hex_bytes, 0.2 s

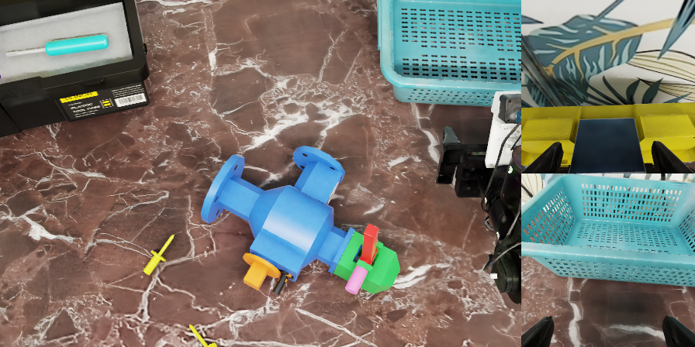R 290 767 396, 2 42 91, 100 -3 0, 93. L -375 532 603, -21 44 87, 98 2 22, 79. Camera 857, -1 91 41, 100 1 0

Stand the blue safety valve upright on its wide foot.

8008008008008008000007CE8066787ED7E57F823E
